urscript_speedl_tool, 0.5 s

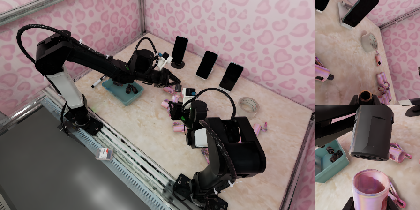R 78 643 468, -43 30 85, 86 42 29, 31. L 88 568 532, 94 33 4, 31 -82 -49, 13. Camera 733, 0 81 58, 100 0 0

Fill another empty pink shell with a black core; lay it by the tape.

speedl(in_tool([-0.001, 0.000, 0.001, 0.00, 0.00, 0.01]), a=5) # right
rq_move(255) # right
speedl(in_tool([-0.001, 0.000, 0.001, 0.01, 0.00, 0.00]), a=5) # left
rq_move(255) # left
